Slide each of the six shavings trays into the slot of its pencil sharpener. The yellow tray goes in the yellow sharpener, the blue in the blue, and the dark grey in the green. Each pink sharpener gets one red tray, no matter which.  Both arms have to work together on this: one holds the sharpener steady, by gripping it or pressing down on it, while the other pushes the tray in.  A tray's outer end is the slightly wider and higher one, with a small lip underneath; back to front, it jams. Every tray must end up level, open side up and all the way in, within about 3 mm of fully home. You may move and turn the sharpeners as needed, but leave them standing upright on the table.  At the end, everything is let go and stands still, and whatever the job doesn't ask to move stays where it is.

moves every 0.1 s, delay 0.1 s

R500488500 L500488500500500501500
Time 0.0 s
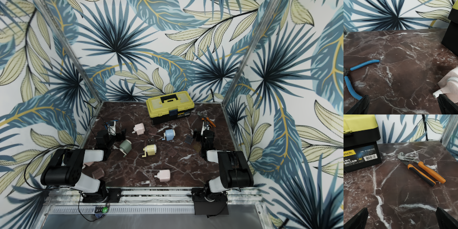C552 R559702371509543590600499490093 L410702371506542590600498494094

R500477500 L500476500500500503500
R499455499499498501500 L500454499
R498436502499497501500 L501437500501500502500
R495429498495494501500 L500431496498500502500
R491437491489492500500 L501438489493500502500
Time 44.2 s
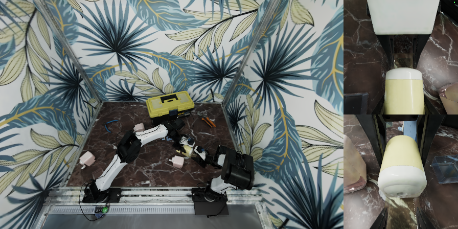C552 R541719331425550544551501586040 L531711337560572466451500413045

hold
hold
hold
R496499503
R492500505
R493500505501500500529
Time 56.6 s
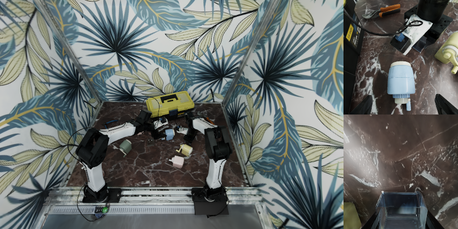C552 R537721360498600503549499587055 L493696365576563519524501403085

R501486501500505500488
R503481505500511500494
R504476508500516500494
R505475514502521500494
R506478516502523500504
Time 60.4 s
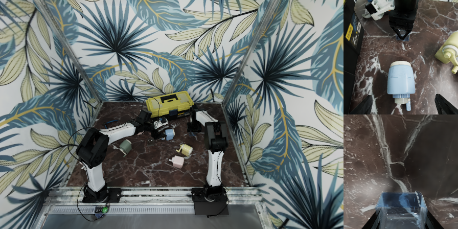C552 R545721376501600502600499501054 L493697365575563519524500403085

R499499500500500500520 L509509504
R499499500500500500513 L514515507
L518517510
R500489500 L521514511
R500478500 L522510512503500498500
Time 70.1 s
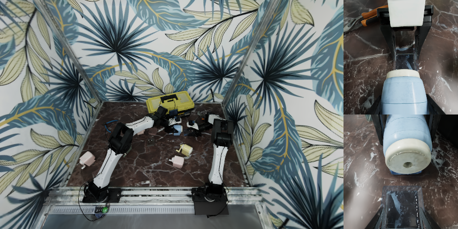C552 R535721376420560499501503600049 L517710378578562501501501400055

R500493502504500499500 L499502499
R500493502504500499500 L499502499
R501493502503500499500 L499502499
R501493502 L499502499
R501495501 L499502499
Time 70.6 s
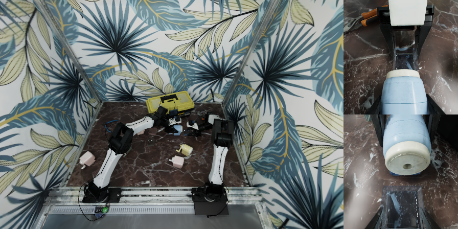C552 R535720376420560500501500600049 L517710378578562501501501400055

L499502499
L499502499
R501502499 L499502499
R501502499 L499502499
R501502500 L499502499
R501502499 L499502499
L499502499
L499502499
R496503503500499500500 L499502499
R492504506500498500500 L499502499
R487504505 L499502499
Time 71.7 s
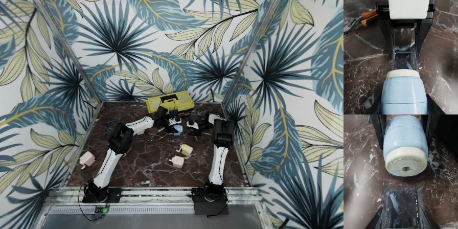C552 R535719377420560501501499600049 L517710378579562501501501400055

R484504505 L499502499
R485505502 L499502499
R488503503 L499502499
R487503502 L499502499
R484504501 L499502499
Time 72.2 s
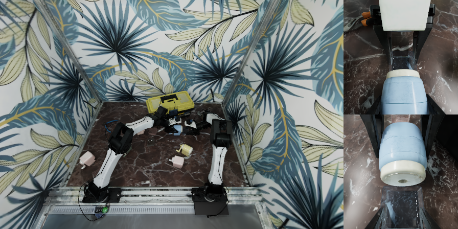C552 R532719378421561501500499600049 L517710378578562501501501400055

R482503500 L499502499
R480502499500498503500 L499502499
R483500501500499503500 L499502499
R487499503501501504500 L499502499
R490499502500501504500 L500502499
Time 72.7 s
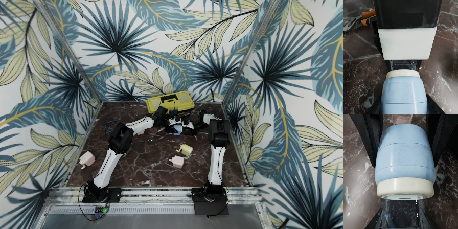C552 R527721378422563499498499600049 L517710378578562501502500400055

R492498501500501504500 L500502499
R494498501 L499502499
R495498501 L499502499
R496498501
R496498501
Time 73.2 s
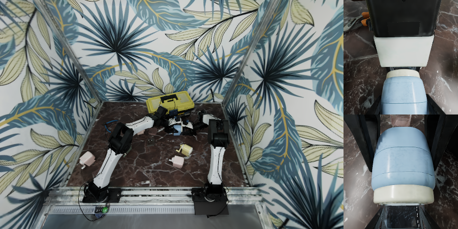C552 R526721378421562499499500600049 L517710378578562501502500400055

R496498501 L500502499
R497497501 L500502499
R498498501
hold
hold
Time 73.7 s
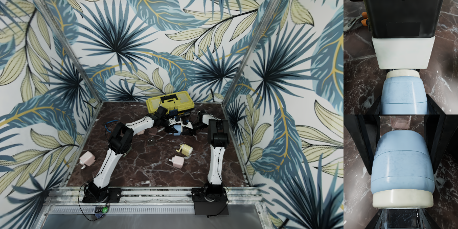C552 R525721378421561500499500600049 L517710378578562501502500400055

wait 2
L500502499
R496499500
R492500500
R493500500501500501527 L500502499
R495499500501499500527
R499500501500500499517 L500502499
R502500501
R517499502500500501500
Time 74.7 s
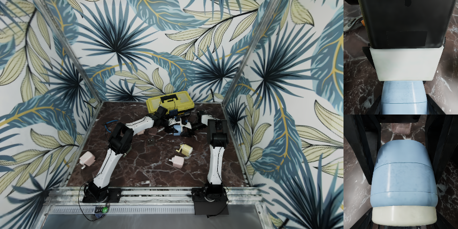C552 R523720378419558499499499600075 L517710378578562501502500400055

R530498502500499504500
R536498502500498505500
R537505500499499506500
R522512492496497504500
R509514489496497502500 L500502499
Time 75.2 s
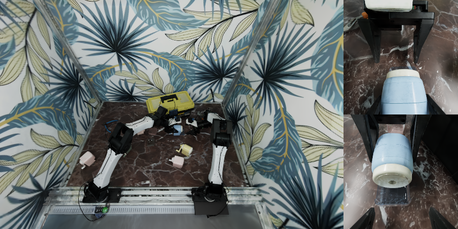C552 R533717381416553503501496600075 L517710378578562501502500400055

R499512490497496501494
R499511493497497500494
R499512494497498499488
R499514494496498499488
R498514494496498499488
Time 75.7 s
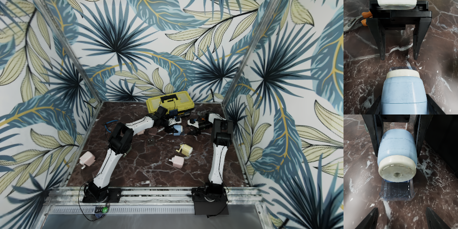C552 R534718380414552501499496600063 L517710378578562501502500400055

R497515494496498499488
R494515494497498499488
R492514495497498499488
R489514494497499499488
R487514494496499499488
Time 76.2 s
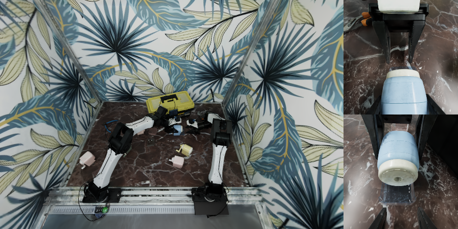C552 R532718380414551501498495600040 L517710378578562501502500400055

R485512494496500499488
R485508498497500498488
R487506498497501498490
R490503500499501498494
R492501500
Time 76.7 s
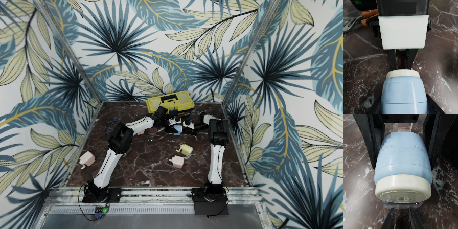C552 R525721378414551498497499600020 L517710378578562501502500400055

R493497501
R493495502
R493495502
R493496501
R493496500
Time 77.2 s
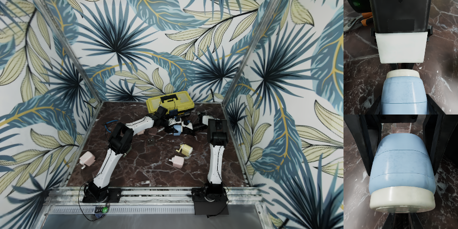C552 R523722378414551499499500600019 L517710378578562501502500400055

R494496500
R494496500
R494496500
R494496500
R494496500
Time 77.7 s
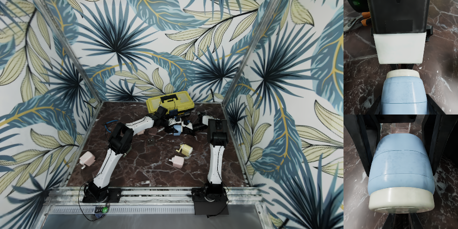C552 R523722378414552499499501600019 L517710378578562501502500400055

R494497500
R494497500
R494497500
R495497500
R495497499
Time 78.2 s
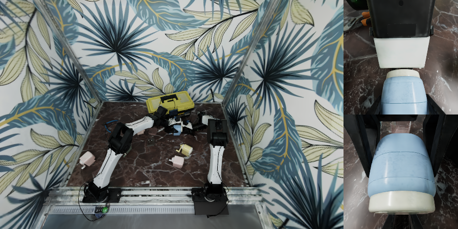C552 R523721378416554499499500600019 L516710378578562501502500400055

R496497499
R496497499 L501501499
R496497499
R496497499
R496497499 L501501499
R496497499 L501501498
R496497499 L501501499
R496497499
R496497499 L501501499
R501497500 L501501499
R506496500 L501501499
R514492500 L501501499500501500538
R521488500 L501501499500501500538
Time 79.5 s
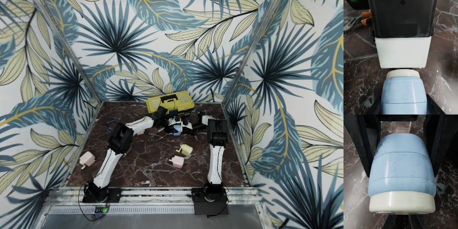C552 R523721378416553499498499600019 L516711377578563501502499400063

R522491500 L503495501502501498523
R523498500 L507473512508500493500
R520503499497502499500 L509452518511500490500
R520504500497503498500 L509443518510500490500
R526488502497504497540 L508430516509500491500
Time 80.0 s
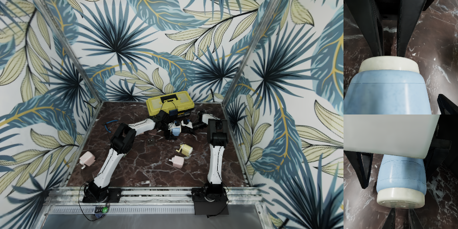C552 R522717377414551497494497600019 L514721373573569495501492400092

R533472502498505496540 L508417514509500491500
R530474502498504496536 L506427511508500492494
R522467500499503496516 L493440506506498493494
R516466497498501496508 L481456501504497494491
R512465495497501496500 L472467497503496494494
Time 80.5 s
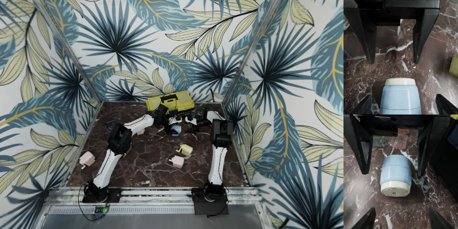C552 R528707379414551501499497600073 L515705375575566499501497400086

R502464495497501496500 L466470496504495493500
R493466494496501496500 L464469495506494492500
R485470493496501496500 L467468493507495491500
R477479495495503494500 L471467491508495490500
R472488497495506493500 L472467491508495489500
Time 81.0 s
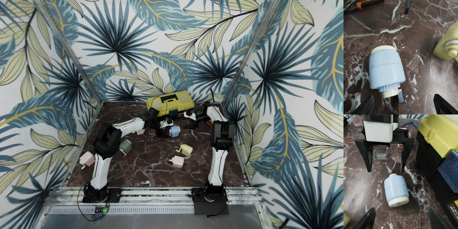C552 R523691378414551500497495600073 L499705366574568501508494400082

R471495500495508491500 L472469490508495489500
R470504503496510490500 L470469493508495489500
R471510508497512489500 L469470495508495490500
R472513510497513488500 L468471496508495490500
R472515513498514488500 L466473502508495490500
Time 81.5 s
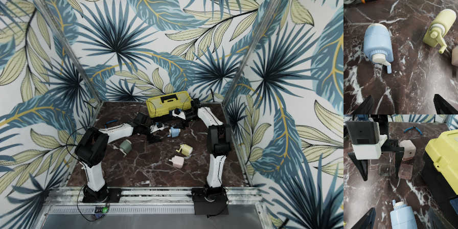C552 R505685373416555499498499600073 L485704358575565507514494401082

R471515516499514488500 L464474508508495491500
R472516516500515488500 L463476512508495491500
R472520517500515489500 L463477517508496492500
R473523517501515489500 L465478520508497492500
R475525519501515489500 L466479523508498493500
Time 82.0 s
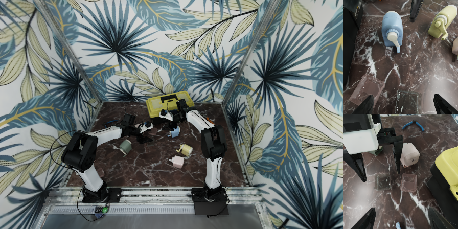C552 R487688371422562502504502600073 L469702360577562516524495403082

R479533520501515490500 L466480524507498493500
R483543521501514490500 L466481526507498494500
R487552523500514491500 L468482528506499494500
R495557522499512491500 L469485525505499494500
R503552521500511492500 L471488520504499495500
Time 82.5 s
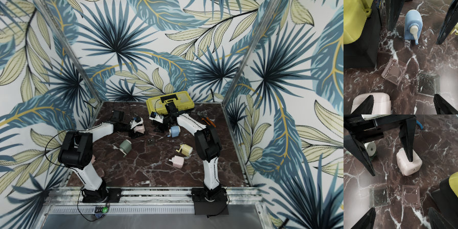C552 R474694370426567508511501599073 L453699369578559524531498405082

R508543521501509494500 L475489515504499495500
R509536520502508495500 L480488514504500495500
R508532519502507495500 L486487512504501495500
R509530517502507495500 L488487510504501495500
R510528516501507495500 L489487508504500496500
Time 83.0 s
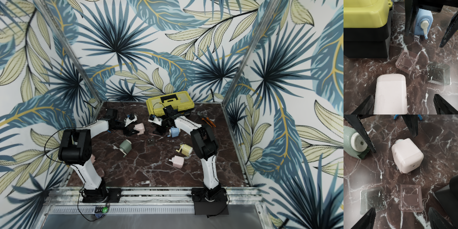C552 R472701372427568510514501599073 L444700373578557526533498406082

R510526515501506495500 L489488507504500496500
R510525515501506495500 L489488508504500496500
R510525514500506494500 L490488508504500496500
R511525514500506494500 L490488508504500496500
R510522512500505495500 L490488508504499496500
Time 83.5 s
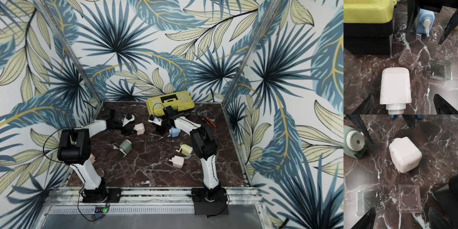C552 R472703373428569511516500599073 L440700374578557527534498406082

R509513510501504497500 L492488508503500496500
R506504507501503499500 L495488507503500496500
R503499505 L498488507503501496500
R502498502 L498488506504501496500
R500499500 L498488507504500496500
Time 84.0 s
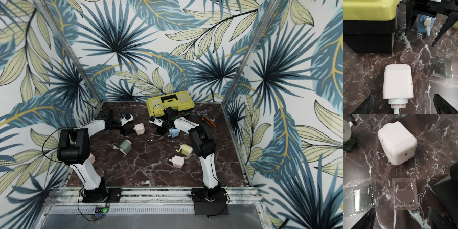C552 R474708375432571514520499598073 L439699374578557528535498406082

L498488507504500496500
R499499498 L498489507503500497500
L499492506503500498500
L500495504
hold
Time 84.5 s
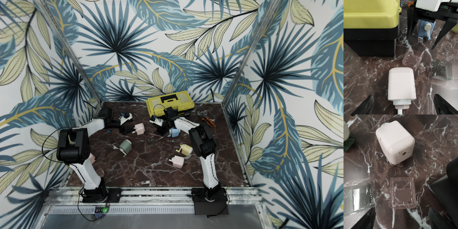C552 R475708376432571515520499598073 L438696376580553529535500406082

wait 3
L500502499
R500498500 L500502499
L500502499
L500502499
R499498500 L500502499
L500502499
R496505501 L505508501
R492511502 L509514503
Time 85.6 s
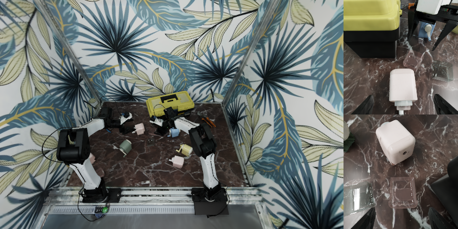C552 R475708376432572514520500598073 L438696376580553530535500406082

R488521504500498500500 L515524506
R484531504 L519531508
R484533503 L519531508
R484526503 L515529508
R487514505503499502500 L508520507503499501500
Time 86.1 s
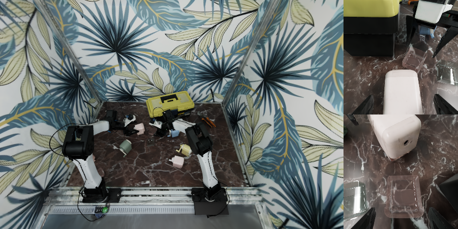C552 R473718376432573512519502598073 L443706378581552528534497406082

R489508506504499502500 L505514506503499502500
R492506505503499501500 L503508504503499502500
R493507502 L503504503
R494507500 L504503501
R494506500 L504503500
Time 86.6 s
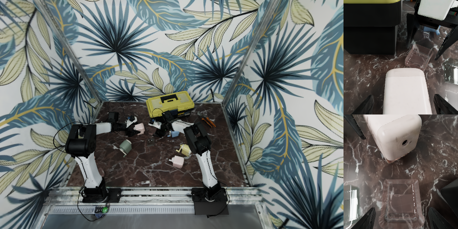C552 R471719377431571514519500598073 L444710379580552530536499407082

R495505501 L504504500
R495505500 L503504499
R495504501500499500494 L503503499500501501494
R496501501501500500494 L501502499500500501494
R497498503501500500488 L500502500500500501488
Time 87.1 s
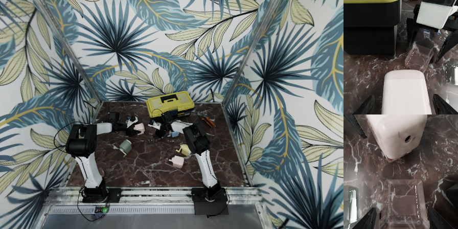C552 R470721376431572512518500598068 L445710379580552530535500406077

R499498502501500500488 L500501500500500500488
R500498502501500500488 L500500500500500500488
R501501500500500500488 L500500500500500500488
R502493499500500500488 L501490499500500500488
R503485497500499500488 L501480498500500501488
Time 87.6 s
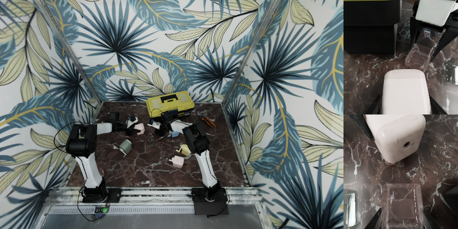C552 R470720377431571513518499598049 L445711379579553530536500407056

R506473487500495500488 L502463491498499504488
R510461477500490500494 L504445483497499507494
R512458469500486500494 L508439475498498509494
R513460464501484502494 L510440471500498509494
R515470461500483502504 L509452467498496510504
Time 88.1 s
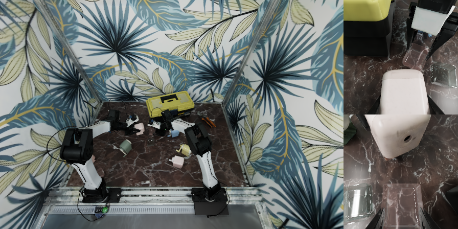C552 R471714373431572508511499599048 L447700373575560528536499407053

R514484467499486501500 L504472474496496508500
R514490468498486501500 L503486468494495507500
R514490467498486501500 L504491464495494507500
R516488463499484502500 L508488456495494507500
R513485471500487503500 L507481469499496505500
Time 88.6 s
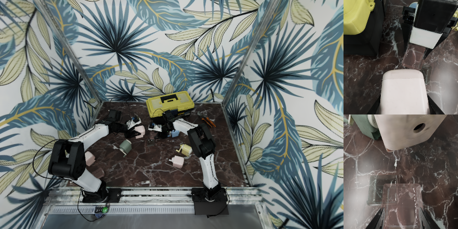C552 R474711362431572496494500600048 L451694360567569527539498408053

R513485471500487503500 L506481473502495502500
R513487469500486503500 L505488470502494500500
R515489464499484502500 L508493461501493499500
R513489470498487502500 L508487474504495498500
R513490468498487503500 L509486480507494495500
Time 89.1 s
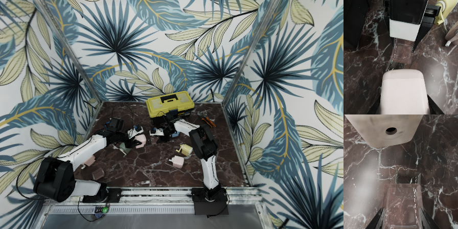C552 R477711354432572485478499597048 L454693343563574525542496409053

R514493465498486503500 L510490481509493492500
R515495460498484503500 L512496471509494490500
R512492468498488503500 L511490481509495491500
R509497468498488503500 L511492490511494489500
R507501466498488503500 L512497493513493488500
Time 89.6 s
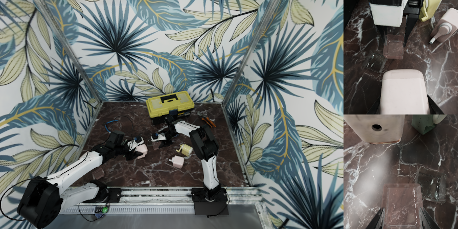C552 R481713345435572475463499593048 L458697329565569530545496411053

R506506462498487503500 L512507486512494487500
R505503468498490503500 L510499493511495488500
R502502476498493503500 L510493505513495488500
R500500484499495503500 L510490513514495488500
R499501486499496503500 L510494511513496489500
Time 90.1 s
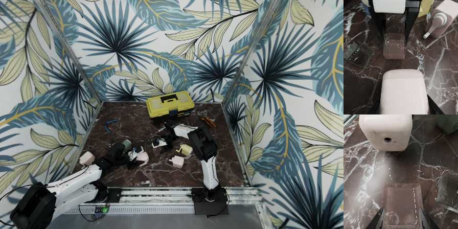C552 R482718337438572468453499588048 L459708320569564535548495413053

R500503485498497502500 L509495510511497491500
R501504485496497502500 L509490512512497491500
R502504486496498501500 L506490510509497493500
R500503487496498501500 L504493509508497494500
R499503485495499501500 L503495508506498496500
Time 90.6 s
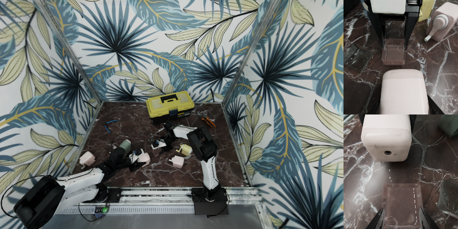C552 R480718337437571469452496587048 L461710320572558539549498413053

R499504483495499500500 L502498507505498497500
R499504483494499500500 L501501505504498497500
R499503484494500500500 L500503504503498498500
R500502486494500500500 L499503502
R502503486493500499500 L498503501
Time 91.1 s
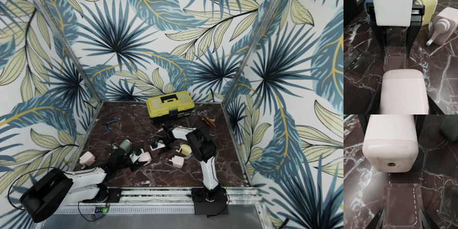C552 R478719335437571469450494586048 L462711322574553542550500413053

R503502487493500499500 L497503500
R504502487493501499500 L497503500
R504502487493501499500 L497503500
R504502487493500499500 L497503500
R504501489494500499500 L497503499
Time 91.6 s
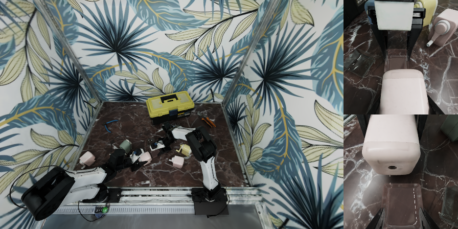C552 R478719334437571468450495587048 L463711322574552543550500413053

R503500492496500500500 L497503499
R503501494497500500500 L497503499
R502500496 L498503499
L498503499
L498503499
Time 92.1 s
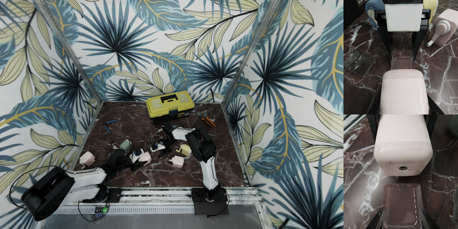C552 R479720332437569465450499587048 L462711322574552543550500414053

L498503499
L498503499
L499503499
L499503499
L499503499
L499503499
L499503499
L499503500
R495499501501498500500 L499502499
R491499500501497500500 L499502499
R486497497501497500500 L499502500
R484497496501497500500
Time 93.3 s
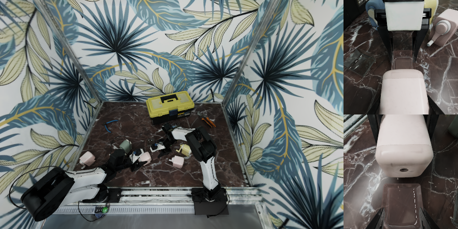C552 R478719331437569464449499586048 L462711322574552543551500414053

R487499496
R488501497
R485501496
R483502495
R481502493
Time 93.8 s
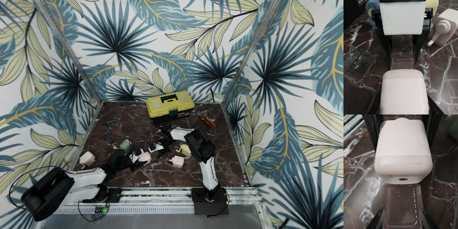C552 R477719330438570464450501587048 L462711322574552543551500414053

R479502491501497502500
R479502491501497502500
R487501498
R491501499
R493501500
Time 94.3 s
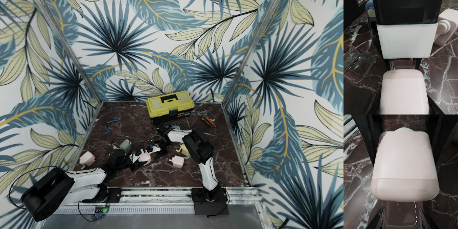C552 R472719328439571464448499585048 L462711322574552543550500414053

R493501500
R494501500
R495501501
R496501502
R498501503
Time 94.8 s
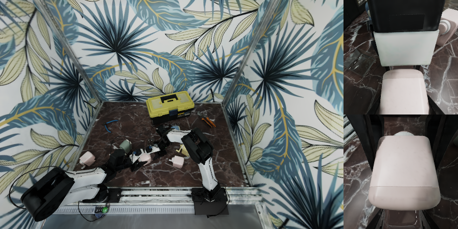C552 R471720327439570463448500585048 L462711322574552543550500414053

R499500502
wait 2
R496501498
R492501495
R493501495500500500528
R496501498500500500528
